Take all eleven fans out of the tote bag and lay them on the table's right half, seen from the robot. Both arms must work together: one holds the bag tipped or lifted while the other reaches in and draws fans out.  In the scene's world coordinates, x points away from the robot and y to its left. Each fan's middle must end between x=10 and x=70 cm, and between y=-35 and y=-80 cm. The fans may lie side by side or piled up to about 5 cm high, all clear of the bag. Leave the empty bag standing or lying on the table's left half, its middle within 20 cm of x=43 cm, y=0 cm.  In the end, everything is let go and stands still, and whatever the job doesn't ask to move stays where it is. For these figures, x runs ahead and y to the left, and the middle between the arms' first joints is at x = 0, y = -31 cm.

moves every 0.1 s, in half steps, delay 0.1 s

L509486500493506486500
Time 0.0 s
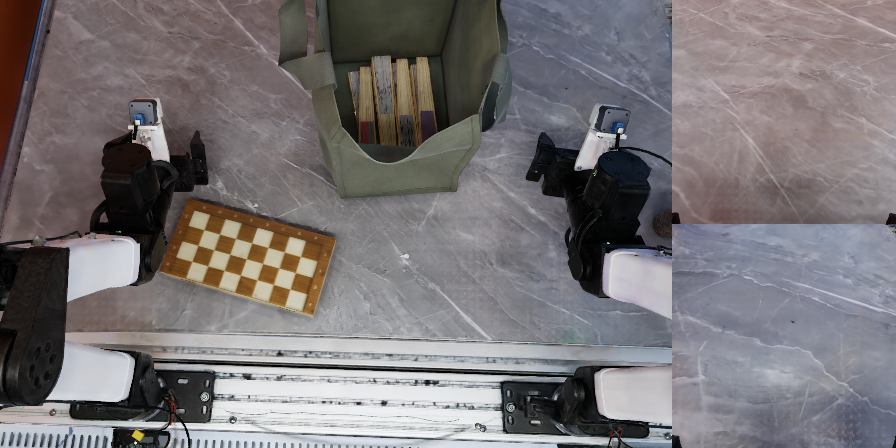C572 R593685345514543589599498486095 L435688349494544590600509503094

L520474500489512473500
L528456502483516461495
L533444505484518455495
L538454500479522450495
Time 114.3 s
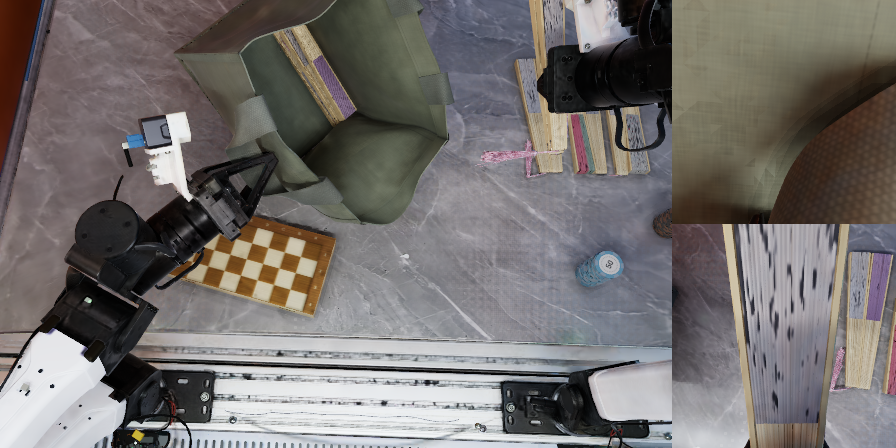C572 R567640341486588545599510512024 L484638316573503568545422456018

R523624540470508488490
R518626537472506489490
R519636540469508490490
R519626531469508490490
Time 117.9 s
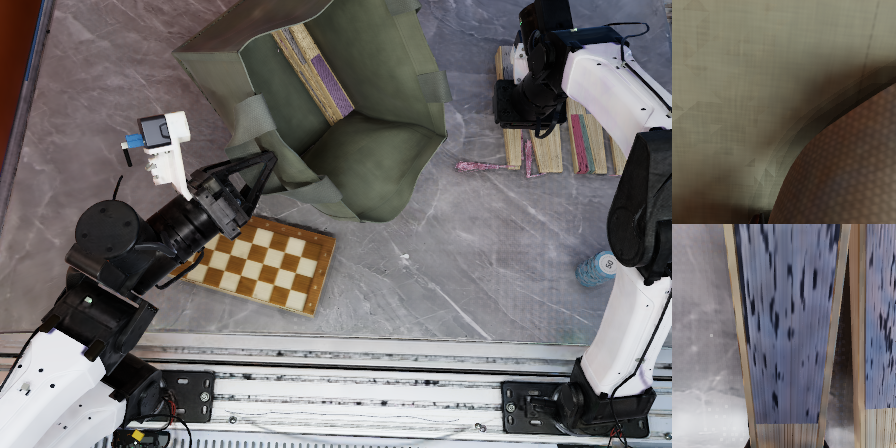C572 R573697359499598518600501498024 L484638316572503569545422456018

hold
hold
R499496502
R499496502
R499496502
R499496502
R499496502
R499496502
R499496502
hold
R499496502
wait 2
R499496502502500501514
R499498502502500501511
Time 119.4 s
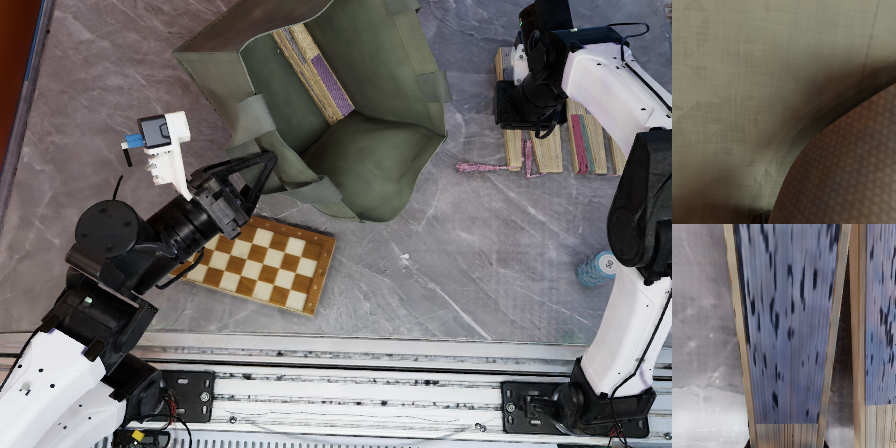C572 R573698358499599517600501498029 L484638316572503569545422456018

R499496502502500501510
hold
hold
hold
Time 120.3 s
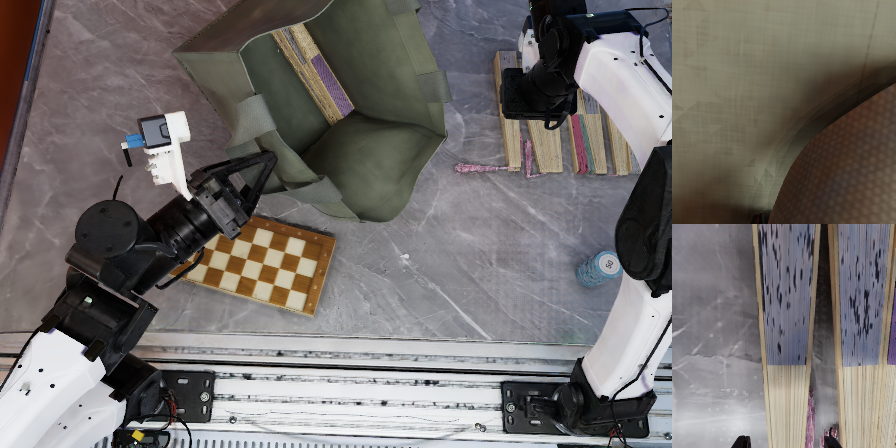C572 R573681357498597523600502498034 L484638316572503569545422456018

R477372436522476501500
R479390428522472501500
R478398430522470500500
R467402434523468502500
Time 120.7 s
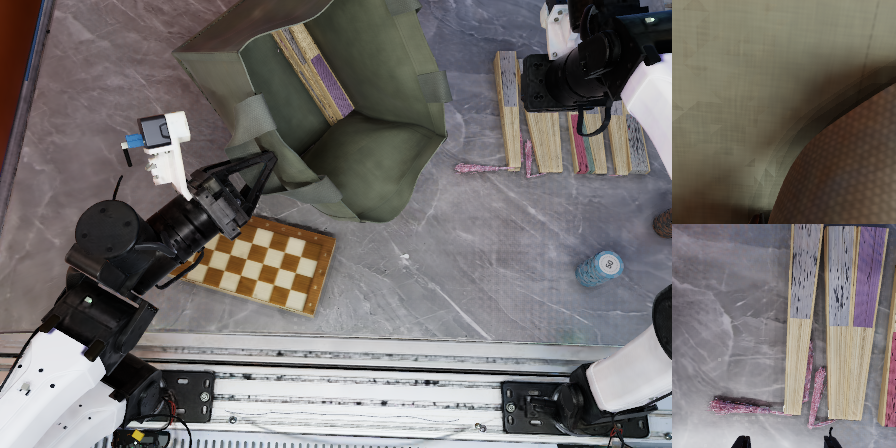C572 R571657348494591540600502509034 L484638316572503569545422456018

R455402437525466503500
R436412439526462506500
R422424441527460508500
R415448451522462510500
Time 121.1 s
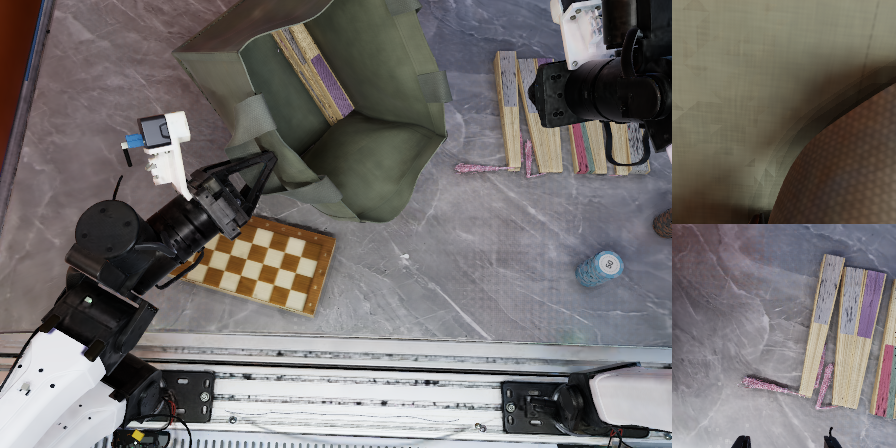C572 R563639337484582555597502525034 L484638316572503569545422456018

R412464465519466511500
R418474481517470510500
R416480487518472513507
R411478487520472514507
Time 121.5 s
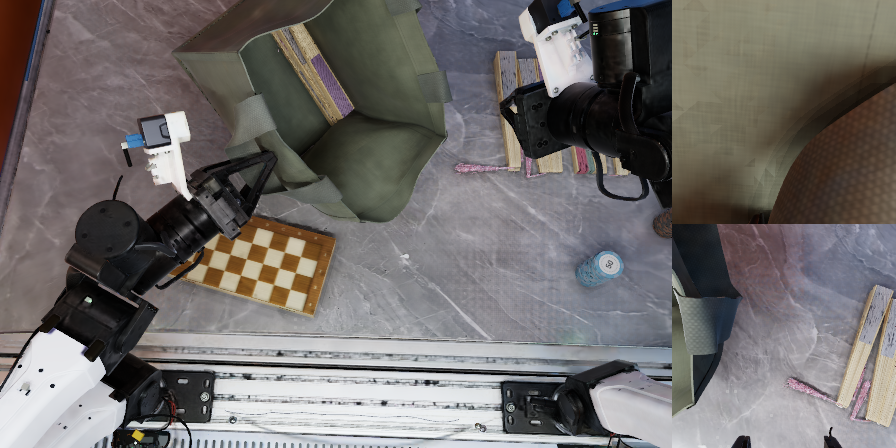C572 R551633330471576558591504541037 L484638316572503569545422456018

R408474488522472515500
R403470490523472517500
R404470492523474517500
R404474492522474519500
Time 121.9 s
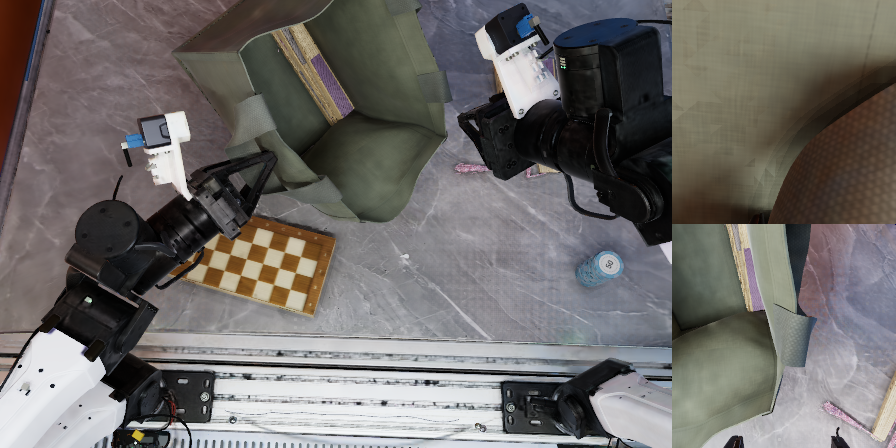C572 R538630325458569560584504554040 L484638316572503569545422456018

R401486504520478518505
R399498517517480515505
R398506525516482514500
R406528544509488509500
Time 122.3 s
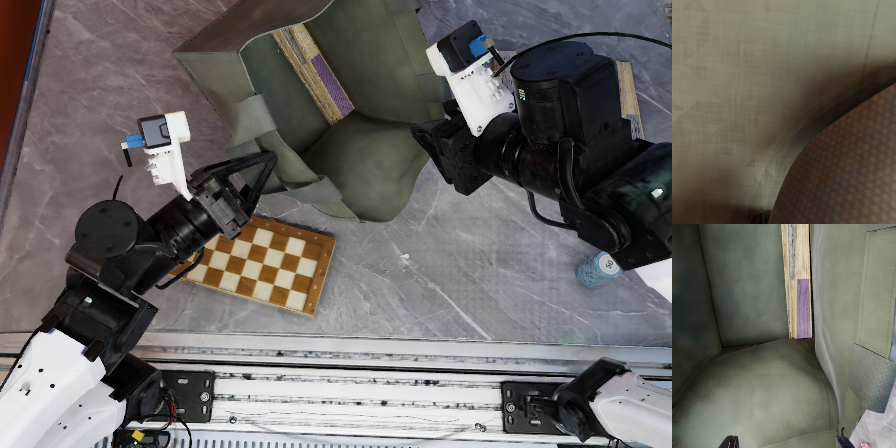C572 R524629323446561559576504565044 L484638316572503569545422456018

R418550556505494504500
R428560563
R446544548
R449540547501498503500
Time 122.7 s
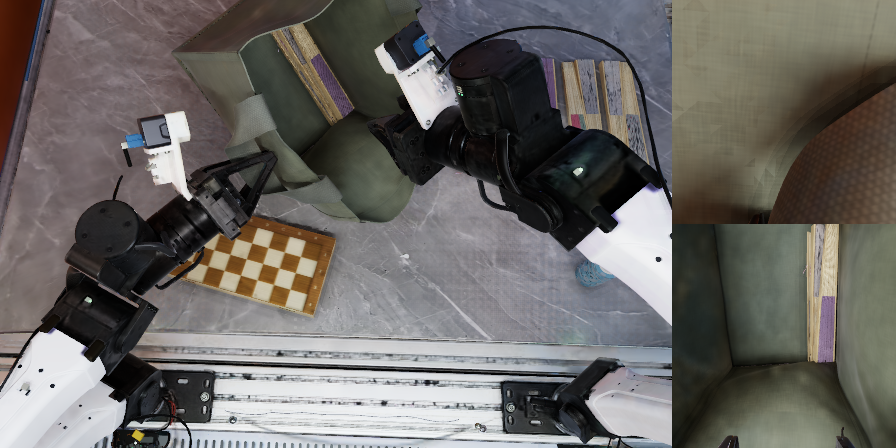C572 R515638329445561556574505567044 L484638316572503569545422456018

R447542552502500501500
R440556562
R449540551
R451532552504502500500
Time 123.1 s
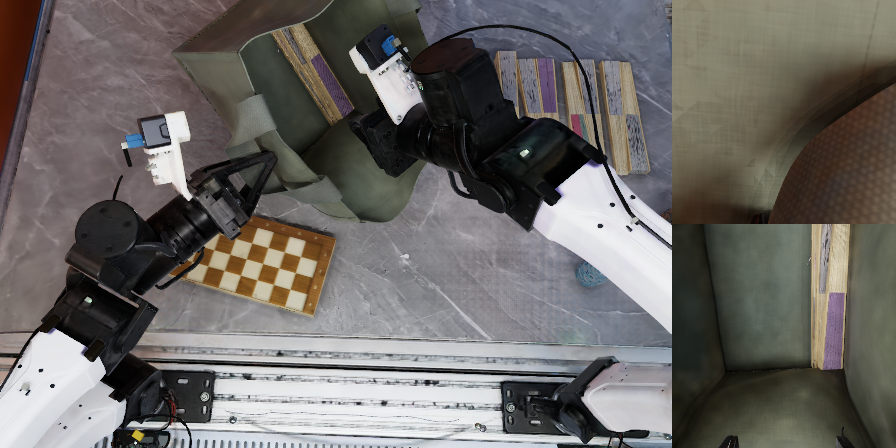C572 R510648335446565554574505567044 L484638316572503569545422456018

R448526558507504499500
R440538567508506497500
R453536553506506496500
R459544554508510493500
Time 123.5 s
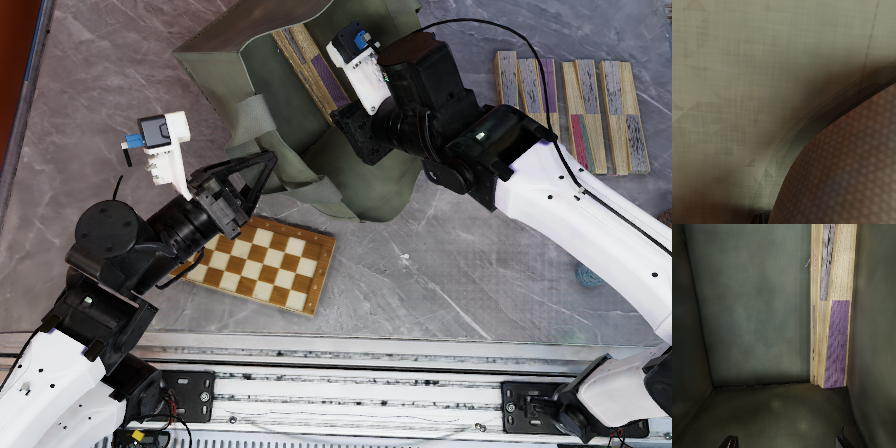C572 R504655341449566555575502566044 L484638316572503569545422456018

R462540562512514488500
R456546574516518485500
R460558576516522481500
R469560570515524478500
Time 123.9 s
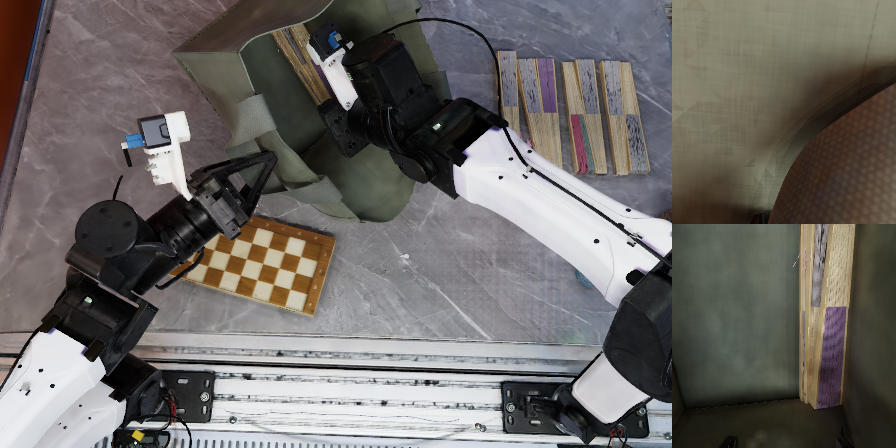C572 R500662349459568561579493561044 L484638316572503569545422456018

R476550564517524479500
R483530550516518485500
R486524544514516489500
R485522541511516490500
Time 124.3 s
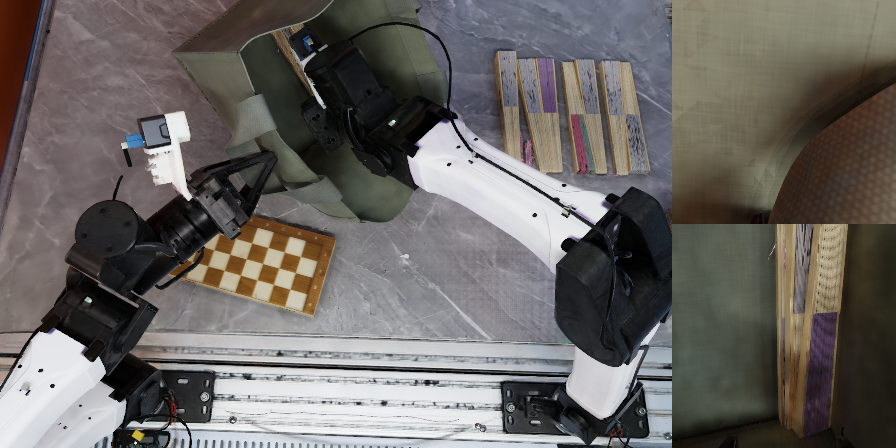C572 R498668354471569567582482554044 L484638316572503569545422456018

R481524540511514490500
R482530534509512491500
R485534526507510490500
R487530527506510492500
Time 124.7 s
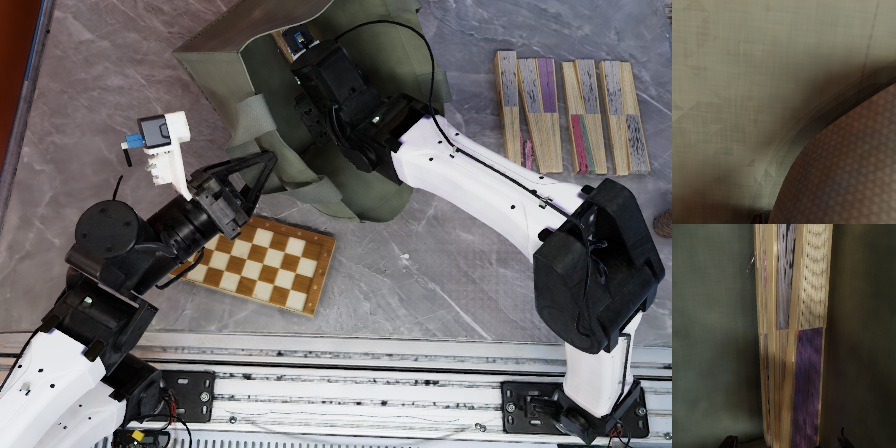C572 R497670358478567571584476549044 L484638316572503569545422456018

R485528526506510492500
R486530524506510492500
R486530520505508494500
R489528515503506495500
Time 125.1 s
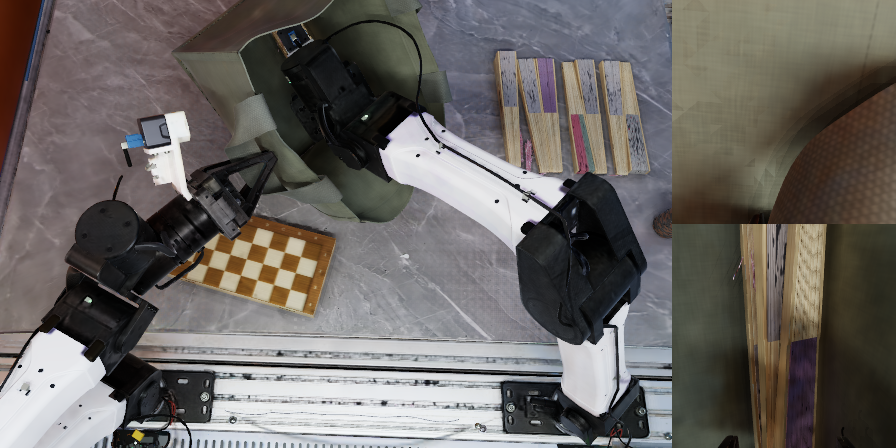C572 R497672361482566573585473546044 L484638316572503569545422456018

R488524512502504496500
R488518512
R489520510
R489522508
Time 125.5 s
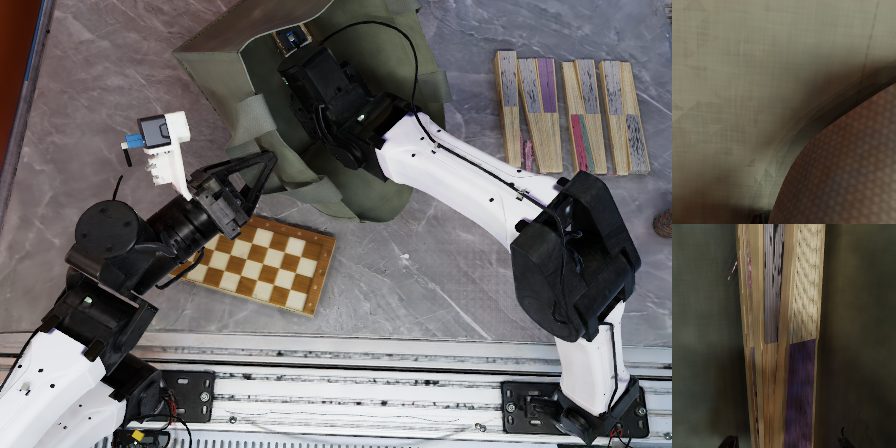C572 R497672361483566573585472545044 L484638316572503569545422456018

R489524508
R490520506
R492512503
R494500504
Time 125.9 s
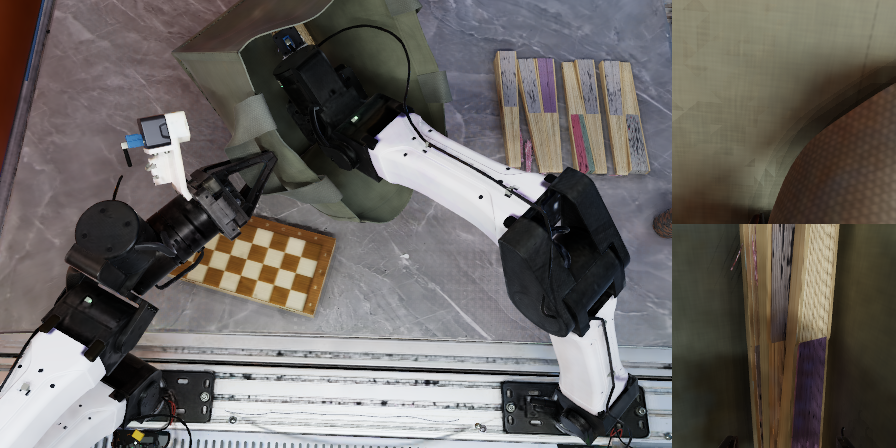C572 R496676362485567573585470544044 L484638316572503569545422456018

R496492503
R498492504
R499496502
hold
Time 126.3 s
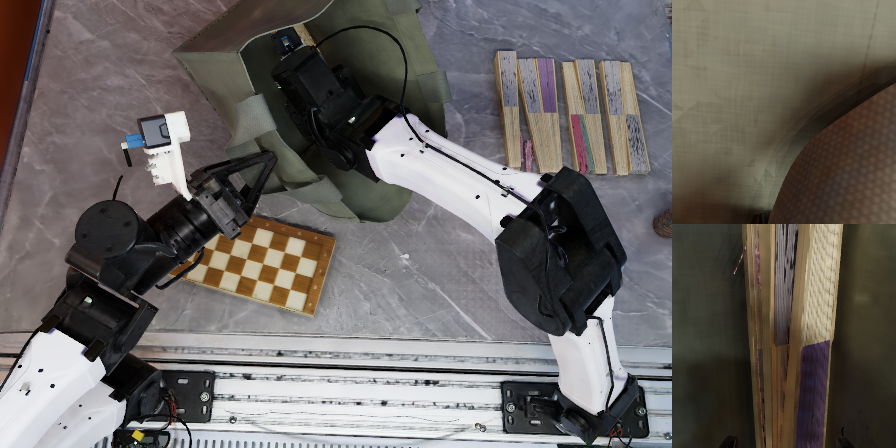C572 R495675362485566574585471544044 L484638316572503569545422456018

hold
R509500513510506498478
R519502525519512493478
R527506533524516491465
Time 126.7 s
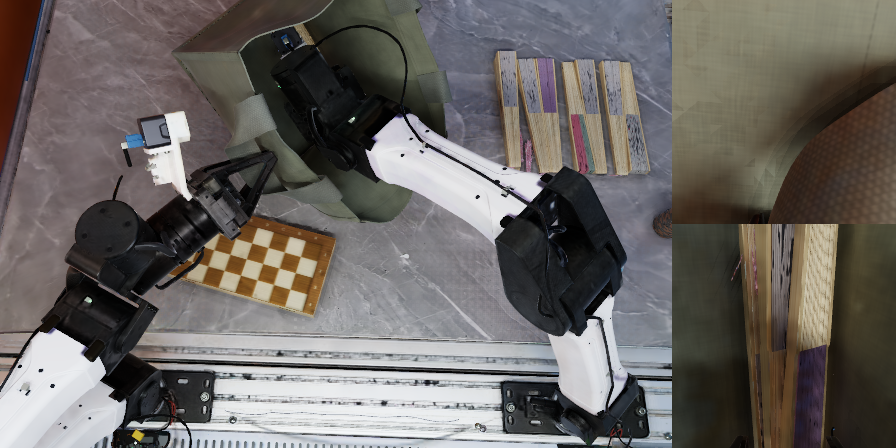C572 R496673365487561578587469539016 L484638316572503569545422456018

R532518531524516487476
R531528523519514487492
R526526515512508488500
R518518509507504490500
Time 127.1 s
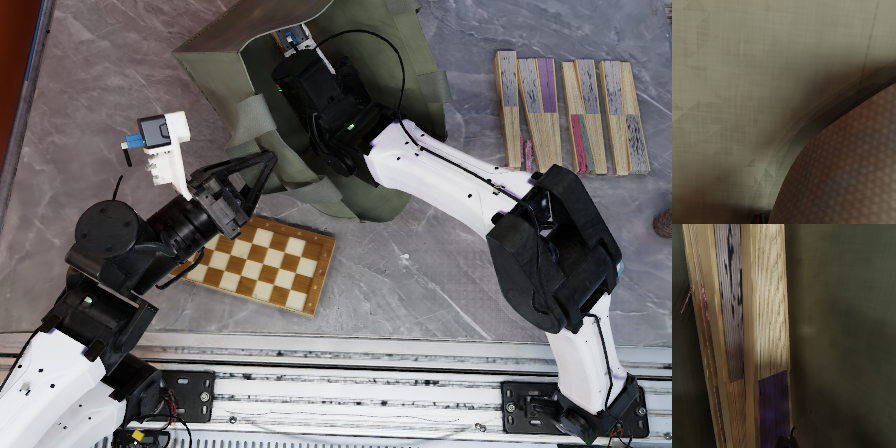C572 R498674368493554584588464531000 L484638316572503569545422456018

R514514504502502492500
R513516502499500493500
R510524502497500492500
R506530505497500492500
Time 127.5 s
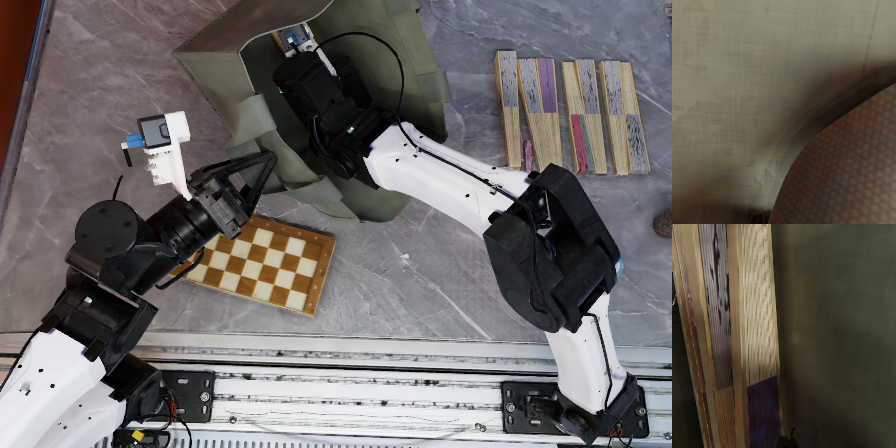C572 R498673369494552585588463529000 L484638316572503569545422456018

R502532505497500492500
R501530507498500495500
R498522510
R497512512
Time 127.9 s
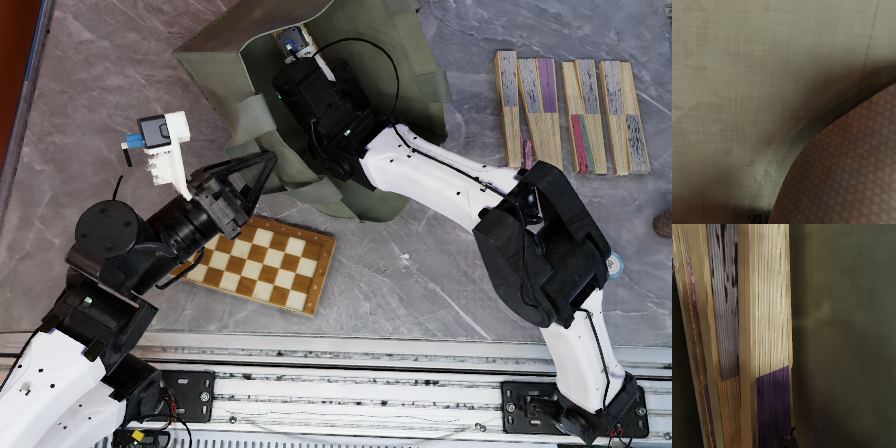C572 R498678369495554584587461530000 L484638316572503569545422456018

R496504509
R498500508
R499496506
R501496507
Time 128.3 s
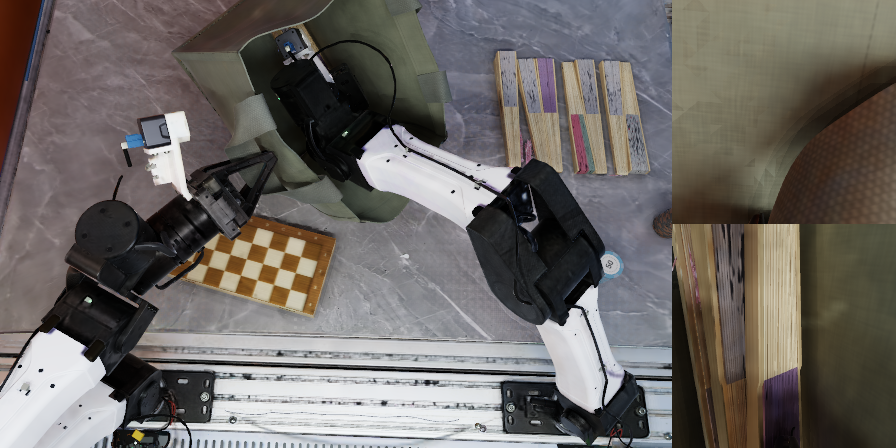C572 R498679370495553584587461530000 L484638316572503569545422456018

R502498505
R502498505
hold
hold
hold
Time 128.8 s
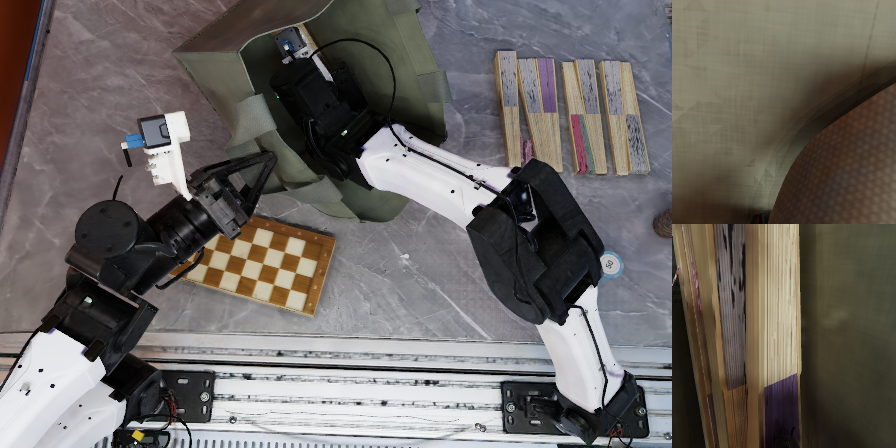C572 R498678370495553585587461530000 L484638316572503569545422456018

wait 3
R501502503
R501502503
hold
hold
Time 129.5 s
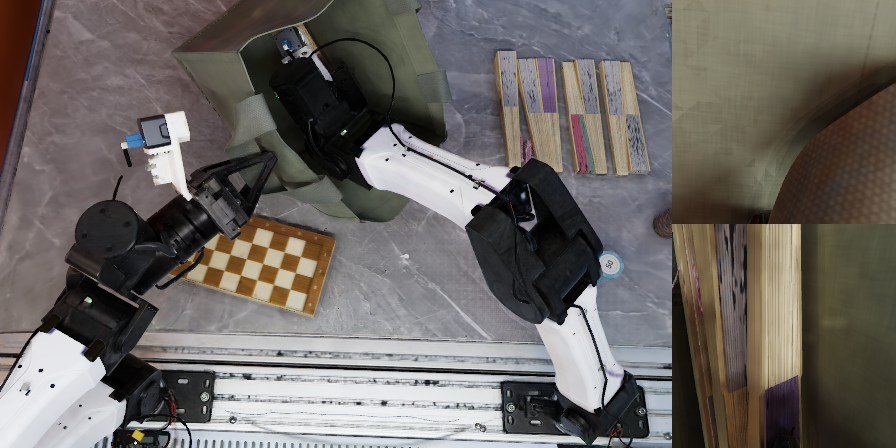C572 R497679370495553585587460530000 L484638316572503569545422456018

R501510512
R499512515
R500512513
R498512504
